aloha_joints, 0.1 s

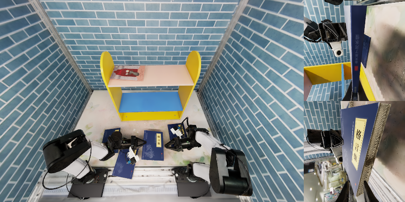R joints -5 76 30 -62 -68 -20, 139 -162 125, -4 93 -36, 2 -36 -93, 22. L joints -47 97 15 67 34 97, 166 -18 108, 12 -97 -21, -4 21 -98, 5. Camera -57 -58 801, 64 -1 -77, -1 -100 1
[-0.825, 1.687, 0.260, 1.170, 0.590, 1.701, 0.06, -0.087, 1.319, 0.522, -1.087, -1.183, -0.344, 0.23]

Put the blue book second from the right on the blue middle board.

[-1.050, 1.317, 0.199, 0.895, 0.218, 1.597, 0.00, -0.086, 1.326, 0.534, -1.177, -1.181, -0.409, 0.23]
